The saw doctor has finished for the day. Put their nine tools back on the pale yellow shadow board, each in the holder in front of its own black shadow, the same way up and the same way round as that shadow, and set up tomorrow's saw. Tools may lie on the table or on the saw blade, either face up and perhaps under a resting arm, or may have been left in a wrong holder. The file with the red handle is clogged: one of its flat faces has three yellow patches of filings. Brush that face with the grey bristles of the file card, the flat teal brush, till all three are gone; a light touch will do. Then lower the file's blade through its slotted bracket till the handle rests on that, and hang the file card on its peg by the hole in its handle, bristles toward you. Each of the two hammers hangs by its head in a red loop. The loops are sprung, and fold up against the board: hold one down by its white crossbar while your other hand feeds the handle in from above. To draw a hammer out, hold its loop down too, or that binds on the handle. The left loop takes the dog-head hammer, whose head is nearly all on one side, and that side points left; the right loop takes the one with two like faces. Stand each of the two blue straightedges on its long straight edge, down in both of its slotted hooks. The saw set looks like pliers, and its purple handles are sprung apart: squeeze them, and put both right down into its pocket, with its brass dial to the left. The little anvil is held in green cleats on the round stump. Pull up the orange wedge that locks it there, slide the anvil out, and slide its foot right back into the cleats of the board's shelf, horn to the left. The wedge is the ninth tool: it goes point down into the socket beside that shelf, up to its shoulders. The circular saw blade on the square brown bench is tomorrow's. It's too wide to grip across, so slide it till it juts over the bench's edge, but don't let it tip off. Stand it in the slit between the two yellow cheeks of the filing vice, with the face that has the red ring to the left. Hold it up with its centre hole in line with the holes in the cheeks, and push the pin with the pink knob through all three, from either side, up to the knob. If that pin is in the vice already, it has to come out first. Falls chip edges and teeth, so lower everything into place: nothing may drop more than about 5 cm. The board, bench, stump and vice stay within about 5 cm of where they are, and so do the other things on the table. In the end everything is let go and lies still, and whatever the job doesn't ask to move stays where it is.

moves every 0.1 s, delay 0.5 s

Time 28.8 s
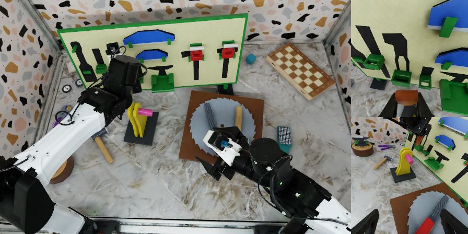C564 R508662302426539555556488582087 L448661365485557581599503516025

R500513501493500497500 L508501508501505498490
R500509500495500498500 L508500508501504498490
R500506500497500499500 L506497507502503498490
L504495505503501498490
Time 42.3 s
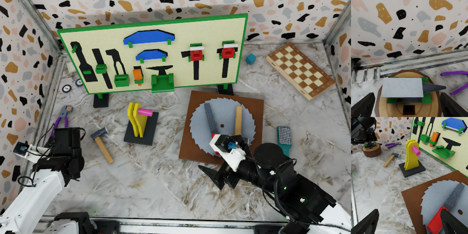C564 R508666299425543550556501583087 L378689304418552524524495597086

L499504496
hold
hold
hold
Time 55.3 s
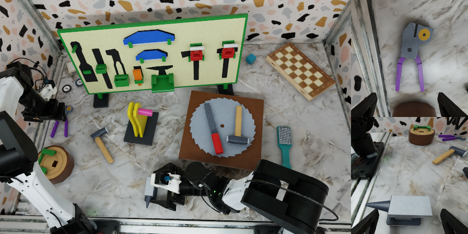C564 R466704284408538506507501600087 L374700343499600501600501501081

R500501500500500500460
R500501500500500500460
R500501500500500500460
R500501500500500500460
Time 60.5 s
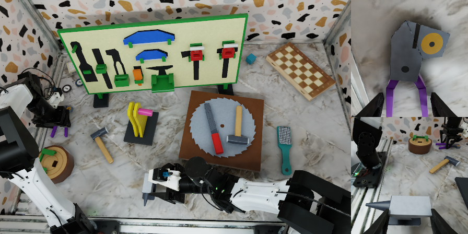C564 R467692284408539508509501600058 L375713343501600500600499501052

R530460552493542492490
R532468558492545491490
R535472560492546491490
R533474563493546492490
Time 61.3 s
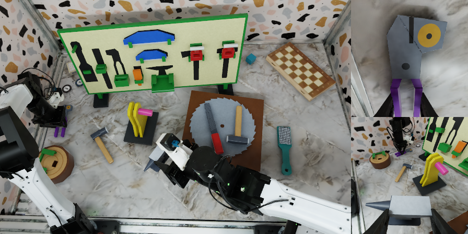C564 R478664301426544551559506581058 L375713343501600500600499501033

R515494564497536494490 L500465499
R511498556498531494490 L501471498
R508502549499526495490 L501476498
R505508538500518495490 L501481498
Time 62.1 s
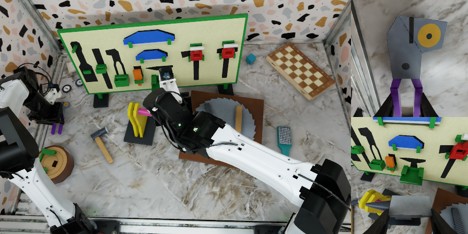C564 R480658341479557579597505522058 L375708344502600499600498501033

R503497518504506498490 L499489502503500501490
R506491514504506499490 L500496501
R507486511505505499490
R509484509505505499490 L500503499
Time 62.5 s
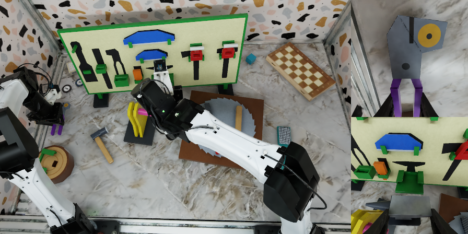C564 R476665350488560579599503513058 L375707343502600498600498501033

R509484508504505499490 L500503500
R510484508504505499490 L500503500
R510484508504505499490 L500503500
R510488506503505498490 L500503500
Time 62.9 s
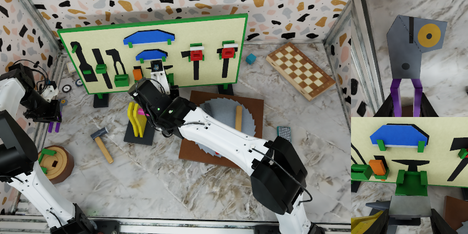C564 R475670353489561578599502512058 L375703344501600501600499501033

R509494503502503497490 L500503500
R506498500501502498490 L500502500
R503501499 L500502500
R501501498 L500502500
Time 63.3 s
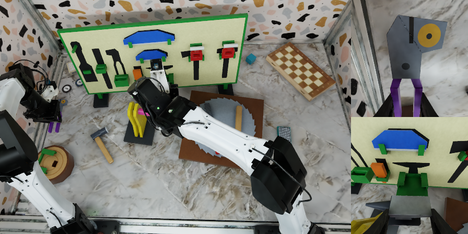C564 R474668354489560580599503511058 L375703344501600501600499501033

R501501498 L500502499
L500502500
L500502500
L500502500
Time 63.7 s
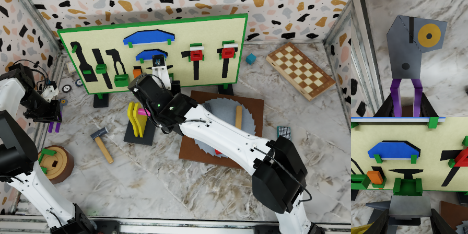C564 R477665355493557582600501508058 L375703344501600501600499501033

L500502500
L500502500
L500502500
L500502500
R499498500
R499497500
R499497500
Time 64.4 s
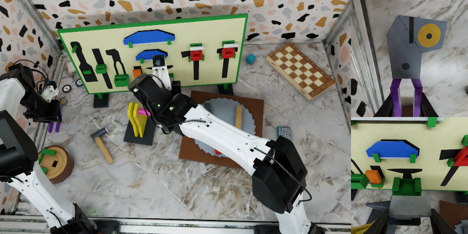C564 R477666355494558581600500507058 L375703344501600501600499501033

R499497500
R499497500
R499497500
R500501505
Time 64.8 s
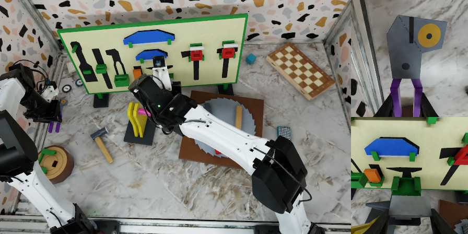C564 R477667355494558581600500507058 L375703344501600501600499501033

R500505510501501501490
R500505509
R500505507
R498511510
R497515513
R497521514
R496527513
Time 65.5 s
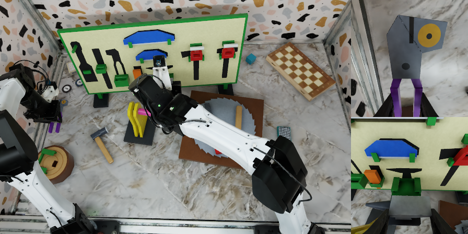C564 R477666356494557582600501507058 L375703344501600501600499501033

R494531510
R493534507498498498490
R493531506497498497490
R494526507497498498490
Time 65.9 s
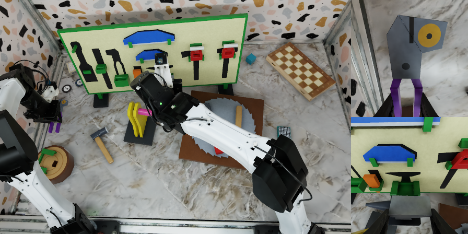C564 R478665358494556583600502506058 L375703344501600501600499501033

R494521510498499498490
R494517512
R494515516
R493512518
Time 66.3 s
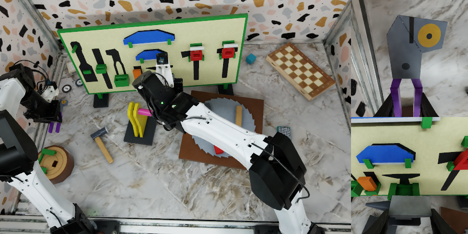C564 R478668360494555583600502505058 L375703344501600501600499501033

R492511521
R492512522
R492514525
R492515530
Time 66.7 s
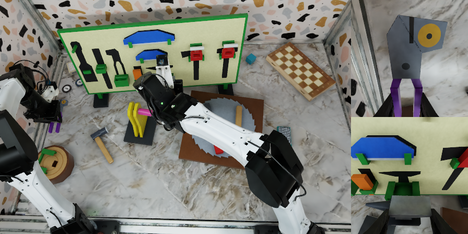C564 R478671361495556582600501505058 L375703344501600501600499501033

R493516534501499504490
R494517535501500504490
R495517530501500503490
R497512521
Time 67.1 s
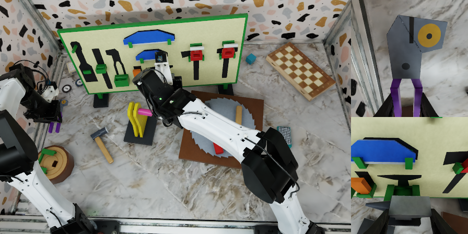C564 R478672364496558581600497507058 L375703344501600501600499501033

R498510515
R498510515
R498510515
R498510515
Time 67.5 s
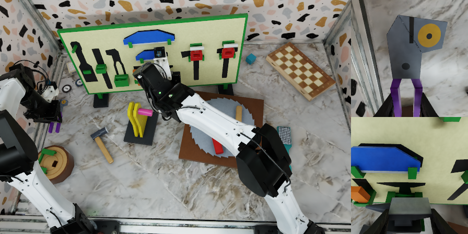C564 R477673369494558581600500507058 L375703344501600501600499501033

R498510514
R498510514
R499505506501501502507
R500500499500502503500
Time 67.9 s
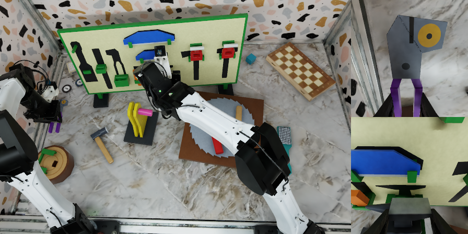C564 R477673370494558581600500507058 L375703344501600501600499501033

R500501497502502503500
R500501495504502503500
R500502493505502503500
R501503492506501503500
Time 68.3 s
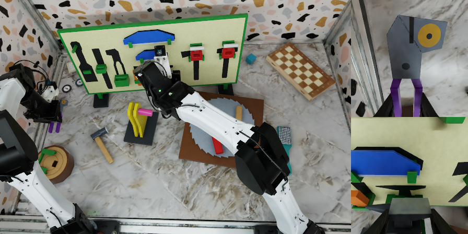C564 R477673370494558581600500507058 L375703344501600501600499501033

R500504491505501502500
R500505490505501502500
R501505490504501502500
R501506491503501502500
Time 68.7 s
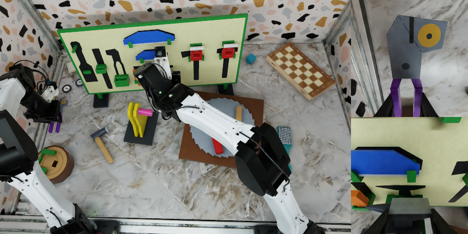C564 R477673369495556583600501506058 L375703344501600501600499501033

R501506491
R501507492500501501500
R502507492
R502506493
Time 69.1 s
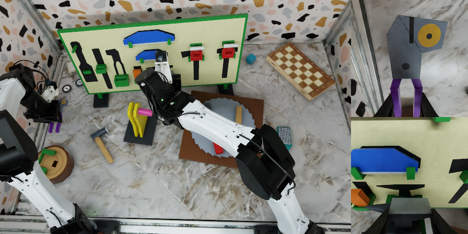C564 R477673369494549587600502506058 L375703344501600501600499501033

R502506493
R501506493
R501507493
R502506494
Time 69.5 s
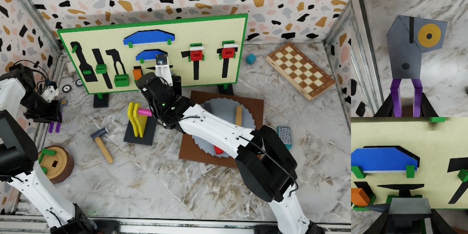C564 R477673368494545589600502505058 L375703344501600501600499501033

R502506494
R502506496
R502506497
R502505497
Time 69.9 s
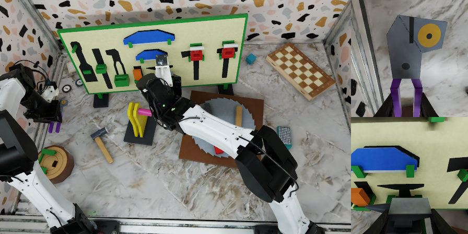C564 R477673368494545589600502505058 L375703344501600501600499501033

R502505498
R502505499
R501504499
R501504500
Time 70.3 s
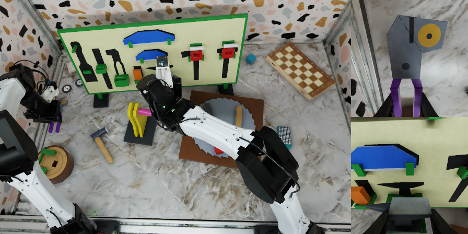C564 R477674367494545589600503505058 L375703344501600501600499501033

R501504500
R501504500
R500504499
R500503499
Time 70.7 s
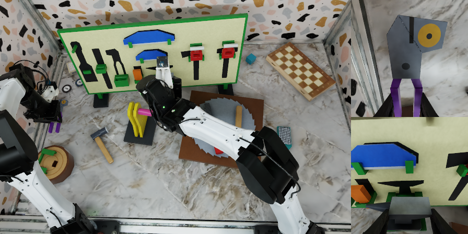C564 R477674366494546589600504504058 L375703344501600501600499501033

R500503500
R500504500
R500503500
R500503499
R500503500
R500503500
R500503500
R499503499500499498490
R499503499500499497490
R500503502500499497490
R501502504
R501502507501500497490
R500502508
R501503512501501498490
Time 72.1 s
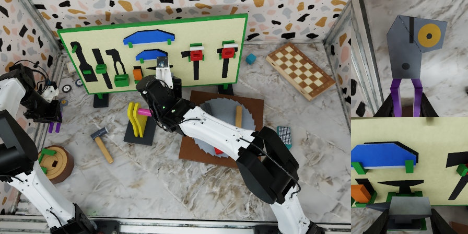C564 R477674366494546589600504504058 L375703344501600501600499501033

R501503515
R500503517
R500504519
R500504519
R500504519
R500503518
R500503517
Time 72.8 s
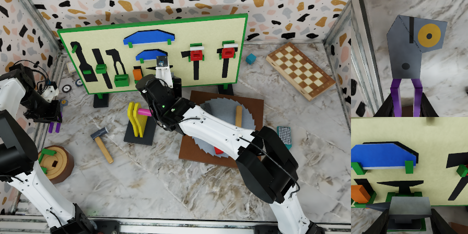C564 R477674367495547588600503504058 L375703344501600501600499501033

R500503515
R500502513
R500502512
R500502511
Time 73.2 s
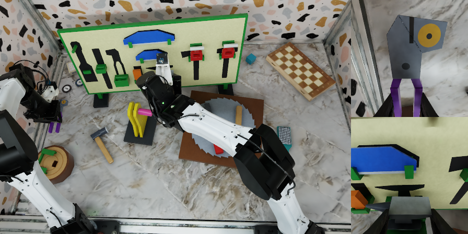C564 R477675369495547588600503504058 L375703344501600501600499501033

R501502511
R501502511
R501502510
R501501507
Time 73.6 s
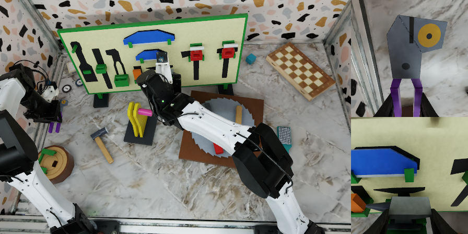C564 R477675371495547588600503504058 L375703344501600501600499501033

R501500504
R501500504
R501500503
R501499501501501501517 L503493497
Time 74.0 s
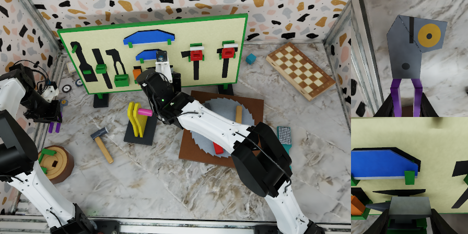C564 R477675372495546589600502504058 L375703344501600501600499501033

R501497498500500501517 L506485495
R500497498500500501512 L511471490
R498497496 L517457486
R500489488 L530443485503498497490
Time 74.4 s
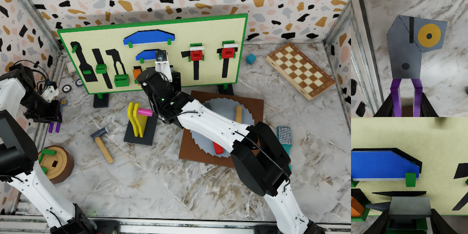C564 R477675373495546588600501505058 L375703344501600501600499501033

R502481481 L544436485506497494490
R505473472 L563440488509495486490
R507464465500499502500 L576448490511493479490
R519453455499498516500 L583456489511491474490
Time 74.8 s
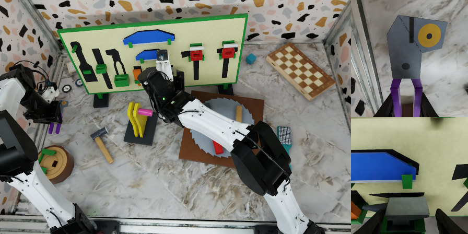C564 R477675373496546589600501504074 L376701341502600499600498501033

R530446446497496529500 L586462488511489472490
R536443439495493542500 L587461490511489471490
R531438440496491552500 L587459493513488471490
R530441442495490557495 L585456497515488470490
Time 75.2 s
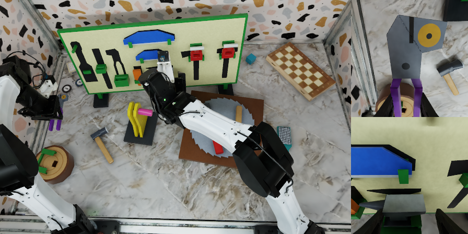C564 R479675371496548588600500504074 L387685339508599506600492503033

R526446440494488558495 L583456499515488470490
R524449438493486557495 L582455501515488470490
R523448436494485557500 L581454503516488470490
R524448435494484557500 L580452503516488469490
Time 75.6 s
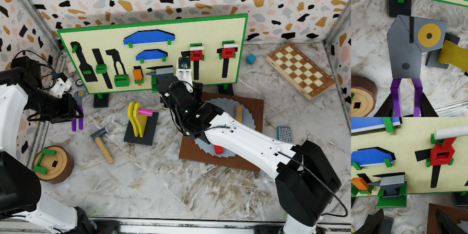C564 R491664355485550586598520505074 L411675333531594516594467510033

R526449434494484556500 L578450505517487468490
R524452437494483553500 L577446507517487468490
R521455440494483549500 L577444509518486468490
R513464449494483540500 L574441512519485468490
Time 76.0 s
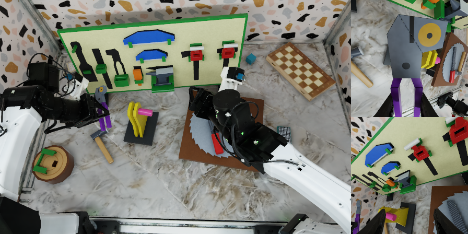C564 R506651338459538583575566506068 L437665329551580530581443513033

R507473456495484532500 L572438513519483467490
R499483469496486521500 L569434513520481466490
R494492478498489512500 L568430512521481465490
R491496485499491507500 L562434512519481466490
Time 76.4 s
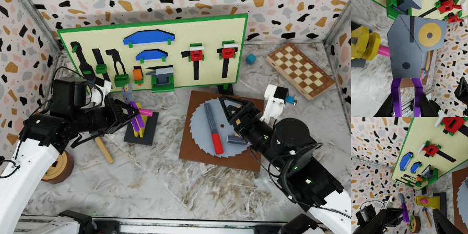C564 R521635319440509580525597508067 L465655324569558543560421512033

R492497487501493504500 L555439513518481467490
R494496487502494503500 L539443512515483471490
R494496488502494503500 L528442510515485473490
R495496490502495502500 L512444509513489477490
